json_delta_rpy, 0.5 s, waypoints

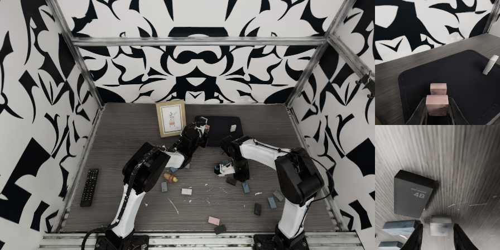R 275 -200 20, -4 -27 -96, 100 -7 -2, 36. L 494 -32 89, 84 -47 -27, -49 -87 0, 24. Camera -112 65 900, 62 -1 -79, -1 -100 1

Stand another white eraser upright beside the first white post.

{"right": {"position": {"x": 2.8, "y": 1.2, "z": -25.6}, "rotation": {"roll": 0.5, "pitch": -0.8, "yaw": -1.5}}, "left": {"position": {"x": 4.0, "y": -3.3, "z": -15.0}, "rotation": {"roll": 0.3, "pitch": 0.6, "yaw": -0.1}, "grip": 0.14}}
